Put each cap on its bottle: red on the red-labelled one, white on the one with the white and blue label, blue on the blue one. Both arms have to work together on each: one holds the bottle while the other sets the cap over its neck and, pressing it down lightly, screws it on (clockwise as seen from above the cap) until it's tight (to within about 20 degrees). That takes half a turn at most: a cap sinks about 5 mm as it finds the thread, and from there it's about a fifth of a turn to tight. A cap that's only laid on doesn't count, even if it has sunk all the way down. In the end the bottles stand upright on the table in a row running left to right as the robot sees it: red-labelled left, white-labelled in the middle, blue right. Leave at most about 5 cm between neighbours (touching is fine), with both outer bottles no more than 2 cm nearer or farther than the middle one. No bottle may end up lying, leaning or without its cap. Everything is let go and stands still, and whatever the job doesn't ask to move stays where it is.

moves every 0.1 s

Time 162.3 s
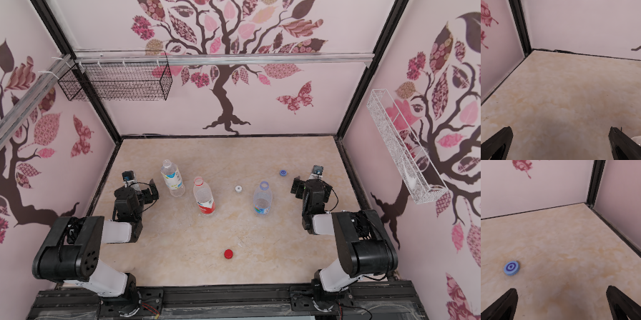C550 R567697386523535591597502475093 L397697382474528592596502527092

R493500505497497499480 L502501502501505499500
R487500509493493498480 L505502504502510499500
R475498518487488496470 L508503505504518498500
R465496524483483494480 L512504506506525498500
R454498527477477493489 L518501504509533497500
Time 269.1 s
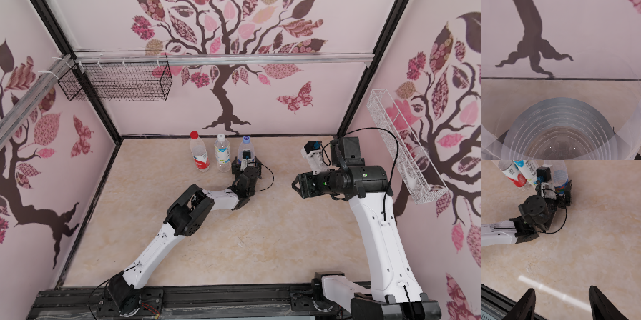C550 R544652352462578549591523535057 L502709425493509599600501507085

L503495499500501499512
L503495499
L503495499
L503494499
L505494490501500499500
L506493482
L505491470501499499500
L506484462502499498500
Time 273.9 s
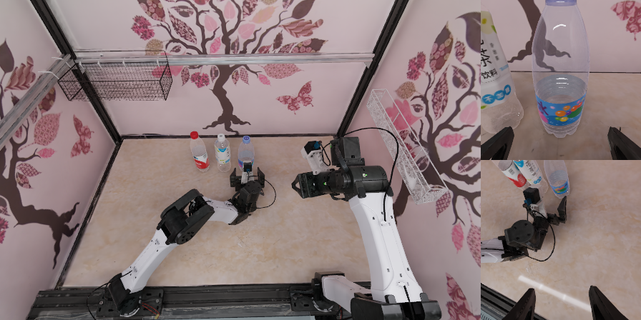C550 R544652352462578549591523535057 L503705406494509599600500506091

done
